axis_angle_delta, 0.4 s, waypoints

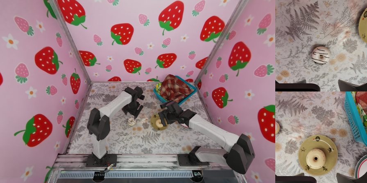R 235 -149 113, 49 25 -83, 45 -89 -1, 74. L 264 119 135, 7 -4 -100, -51 -86 0, 74. Camera -127 72 890, 64 -1 -77, -1 -100 0

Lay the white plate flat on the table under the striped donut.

right position: -0.9 -0.9 -0.2; rotation: -0.95 -0.29 0.09 5.0; gripper: 6.9
left position: 0.4 0.0 -1.7; rotation: 0.83 0.56 0.03 0.5; gripper: 7.4
